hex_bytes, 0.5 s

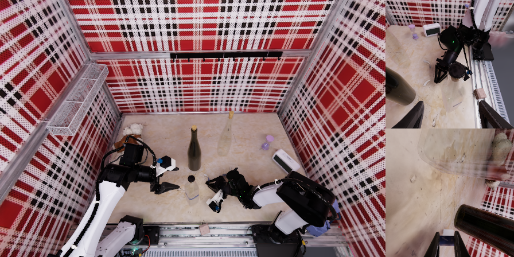R 75 855 337, -74 55 39, -48 -83 26, 19. L -73 630 275, 89 45 6, 9 -4 -100, 70. Camera 898, -1 77 64, 100 1 0

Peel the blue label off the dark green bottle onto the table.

8037E280E800800800DBC7F68398037F97F380542A
